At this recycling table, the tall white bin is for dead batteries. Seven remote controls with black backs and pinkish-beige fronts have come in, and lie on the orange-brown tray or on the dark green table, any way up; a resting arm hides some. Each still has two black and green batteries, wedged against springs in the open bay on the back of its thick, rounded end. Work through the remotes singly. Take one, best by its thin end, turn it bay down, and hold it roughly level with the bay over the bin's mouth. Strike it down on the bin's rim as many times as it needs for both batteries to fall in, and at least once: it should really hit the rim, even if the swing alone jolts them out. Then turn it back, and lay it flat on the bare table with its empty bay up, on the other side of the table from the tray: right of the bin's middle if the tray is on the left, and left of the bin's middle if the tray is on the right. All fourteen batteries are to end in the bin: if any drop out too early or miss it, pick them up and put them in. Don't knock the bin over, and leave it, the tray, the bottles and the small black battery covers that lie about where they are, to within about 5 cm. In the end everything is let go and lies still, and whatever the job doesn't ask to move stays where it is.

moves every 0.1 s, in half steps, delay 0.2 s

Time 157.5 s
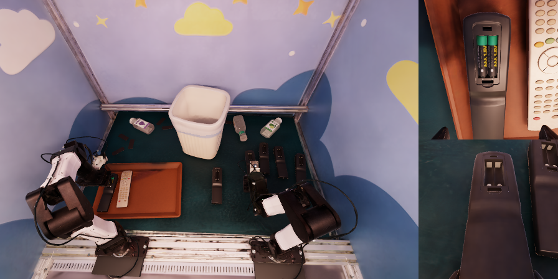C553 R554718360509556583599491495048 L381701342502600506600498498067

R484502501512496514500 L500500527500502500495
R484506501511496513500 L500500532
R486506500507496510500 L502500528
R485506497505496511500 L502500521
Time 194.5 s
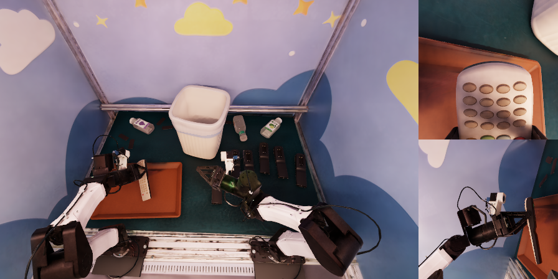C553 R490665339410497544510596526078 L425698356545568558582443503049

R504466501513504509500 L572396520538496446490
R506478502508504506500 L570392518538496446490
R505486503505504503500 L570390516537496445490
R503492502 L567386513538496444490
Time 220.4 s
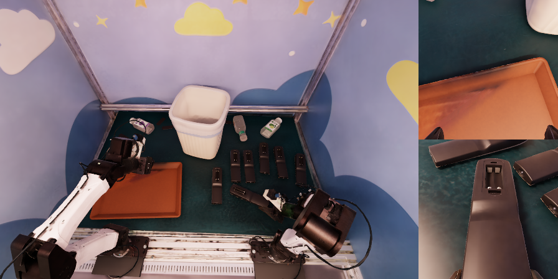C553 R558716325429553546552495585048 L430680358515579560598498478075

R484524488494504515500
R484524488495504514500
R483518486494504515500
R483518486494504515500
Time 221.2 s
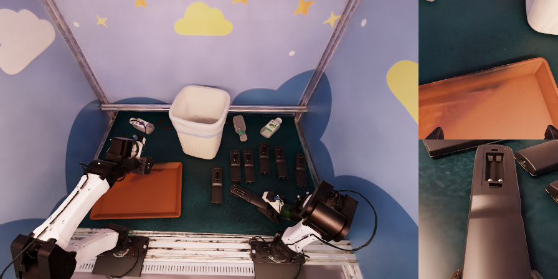C553 R558721325429552547552494585048 L430680358515579560598498478075

R482504484490504517500
R480504483490504517500
R480504483490504517500
R480504483490504517500
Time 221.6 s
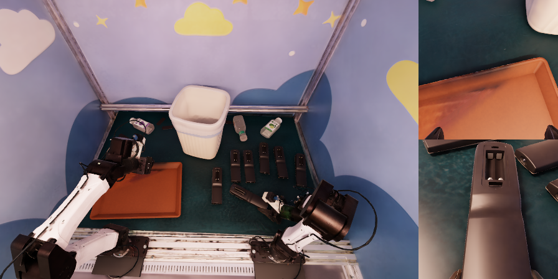C553 R558722326429552547552493585048 L430680358515579560598498478075

R480504483490504517500
R480494483490504517515
R480484483490504517515
R478472482489504519510
R475460480488504521500
R474434484490506525500
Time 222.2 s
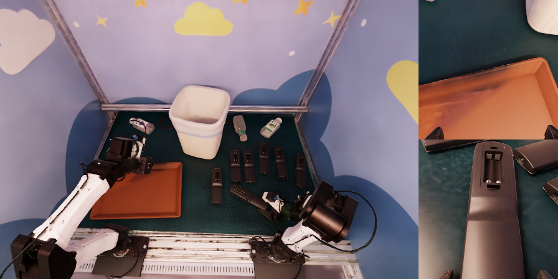C553 R559721326430554548552491585062 L430680358515579560598498478075

R473414486490506527500
R472396485488506531500
R468388482484506533500
R466384478482506536500
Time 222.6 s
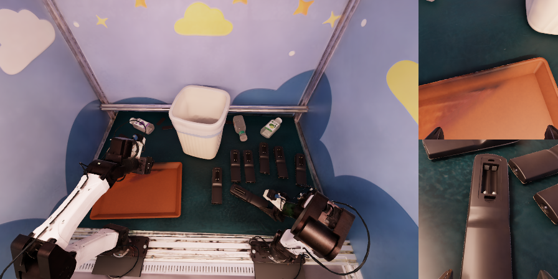C553 R560713326433556549551487585062 L430680358515579560598498478075

R465382477482506536500
R465416477480506538500
R465450477480506538500
R468478480482506536500
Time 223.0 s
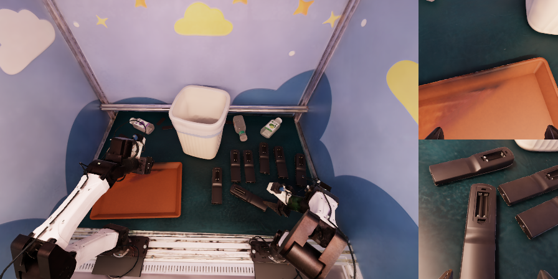C553 R560697326434556549550485585062 L430680358515579560598498478075

R472484487486506534500
R476484493489506529500
R479486495490506527500
R482486497493508527500
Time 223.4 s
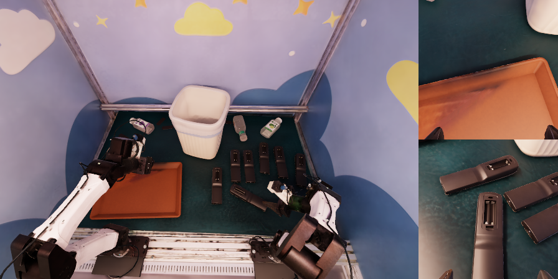C553 R558694324431556547551491586062 L430680358515579560598498478075

R486486500497506522500
R489488502500506517500
R493490503502504511500
R496496502501502506500
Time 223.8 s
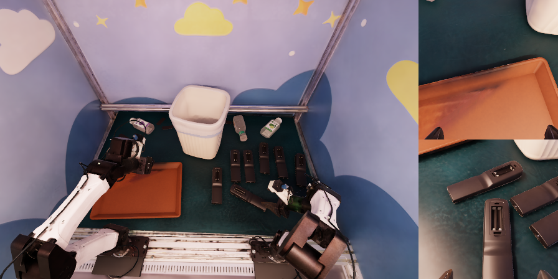C553 R557693324427552545552499585062 L430680358515579560598498478075

hold
hold
hold
hold
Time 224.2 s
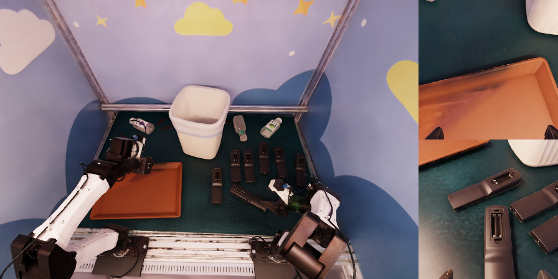C553 R556692324426549547554501584062 L430680358515579560598498478075

hold
hold
hold
hold
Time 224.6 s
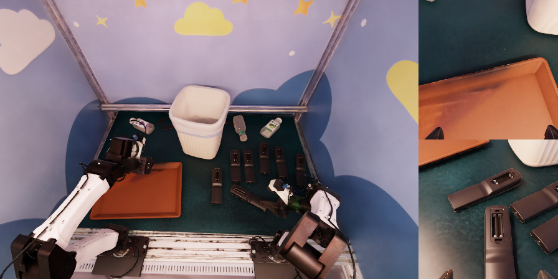C553 R556692324426548547554501584062 L430680358515579560598498478075

hold
hold
hold
hold
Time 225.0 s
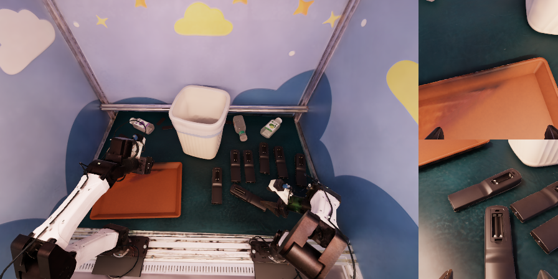C553 R556692324426548547554501584062 L430680358515579560598498478075

hold
hold
hold
hold
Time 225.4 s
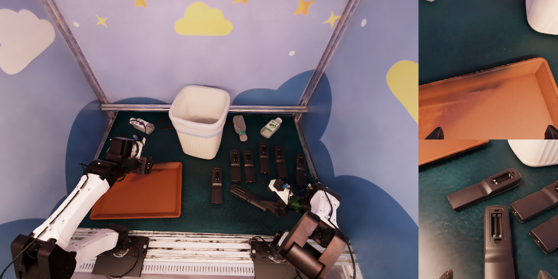C553 R556692324426548547554501584062 L430680358515579560598498478075

done
